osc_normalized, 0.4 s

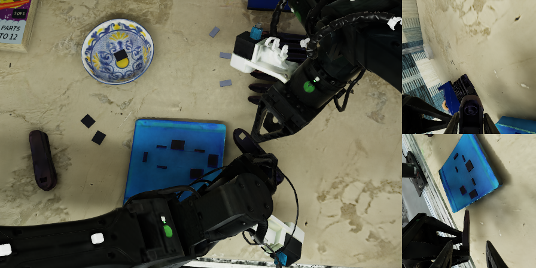R 249 -58 123, -33 55 -77, 60 -50 -62, 39. L 198 -54 96, 59 -51 -63, -34 55 -76, 27. Camera 3 2 860, 31 4 -95, 1 -100 -4

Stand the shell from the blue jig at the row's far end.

[0.001, -0.001, -0.004, 0.000, 0.000, 0.000, 0.17, 0.000, 0.000, 0.000, 0.000, 0.000, 0.000, 1.00]
